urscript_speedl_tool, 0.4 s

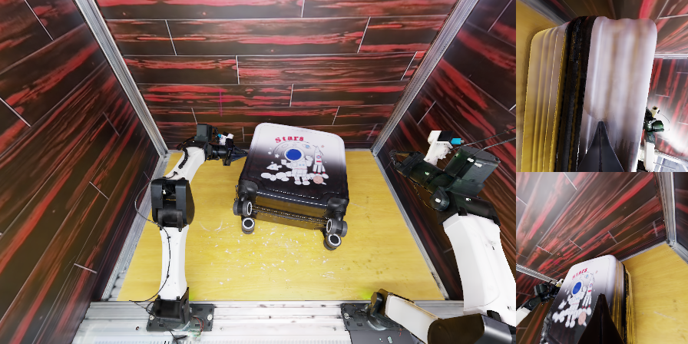R 408 443 425, -23 26 94, 79 62 2, 0. L -59 616 598, 92 34 22, 33 -94 6, 0. Camera 797, -1 78 63, 100 1 0

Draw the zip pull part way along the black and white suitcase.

speedl(in_tool([0.002, 0.000, 0.002, -0.01, 0.00, 0.01]), a=5) # right
rq_move(255) # right
speedl(in_tool([0.006, -0.025, -0.054, 0.01, -0.04, 0.03]), a=5) # left
rq_move(255) # left
